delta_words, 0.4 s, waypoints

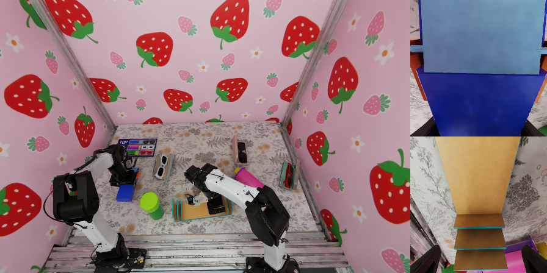R 44 809 305, 28 96 4, -11 -1 99, 96. L -410 851 406, 1 100 -5, 100 -1 2, 68. Camera 900, -2 76 65, 100 2 0

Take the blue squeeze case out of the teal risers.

R right 3 down 3 near 1 tipright 1 open 1 L left 5 up 2 away 5 tipaway 2 tipleft 1 close 42
